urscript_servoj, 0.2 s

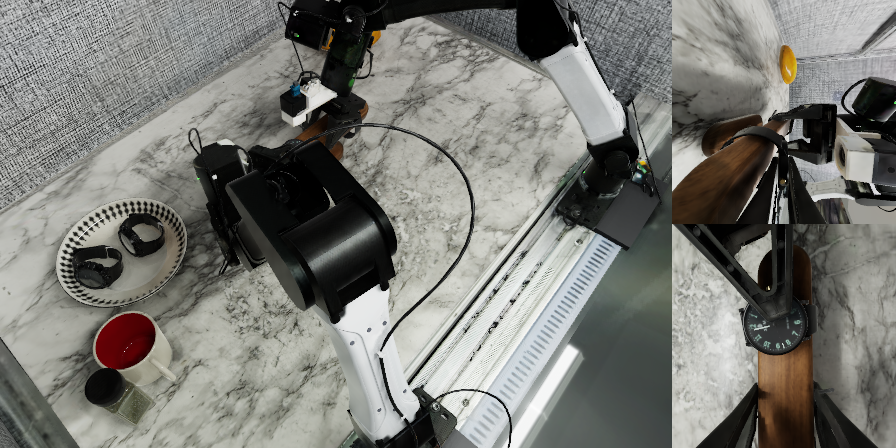R joints 27 133 117 -60 -24 -60, 421 -14 77, 1 46 -89, 100 -2 0, 51. L joints -13 116 52 43 54 -68, 413 65 103, 34 -92 -21, 0 -23 97, 9. Camera -6 421 693, 37 -42 -83, -75 -66 0
servoj([0.4639, 2.3264, 2.0350, -1.0500, -0.4275, -1.0425]) # right
rq_move(114) # right
servoj([-0.2269, 2.0205, 0.9005, 0.7473, 0.9460, -1.1839]) # left
rq_move(231) # left

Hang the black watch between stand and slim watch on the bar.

rq_move(142) # right
servoj([-0.2262, 2.0197, 0.8990, 0.7496, 0.9382, -1.1845]) # left
rq_move(255) # left
